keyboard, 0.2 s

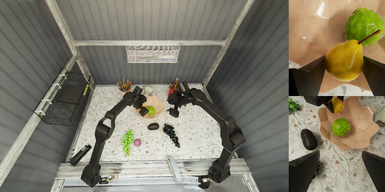R 164 692 468, -51 82 25, 28 -11 95, 67. L -33 814 531, 32 92 23, 59 0 -81, 47. Camera 898, -1 78 63, 100 1 0

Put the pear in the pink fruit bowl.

L> a3 f10 w4 x19
